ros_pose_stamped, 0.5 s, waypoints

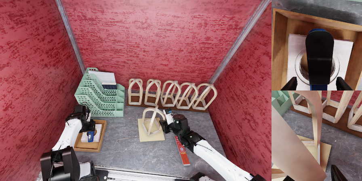R 327 -127 173, 72 38 -58, 47 -88 1, 43. L 255 387 92, 25 4 -97, 21 -98 1, 56. Camera -78 53 872, 69 4 -72, 9 -100 3
right_pose: {position: {x: 0.3266, y: -0.1269, z: 0.1733}, orientation: {x: -0.863, y: -0.216, z: -0.443, w: 0.108}}
right_gripper: {position: 0.0435}
left_pose: {position: {x: 0.2553, y: 0.3873, z: 0.0922}, orientation: {x: -0.986, y: -0.108, z: -0.128, w: 0.007}}
left_gripper: {position: 0.0559}

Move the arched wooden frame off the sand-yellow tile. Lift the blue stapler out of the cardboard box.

right_pose: {position: {x: 0.3292, y: -0.1265, z: 0.1737}, orientation: {x: -0.860, y: -0.211, z: -0.451, w: 0.109}}
right_gripper: {position: 0.0436}
left_pose: {position: {x: 0.2611, y: 0.3874, z: 0.0666}, orientation: {x: -0.984, y: -0.119, z: -0.130, w: 0.011}}
left_gripper: {position: 0.0546}
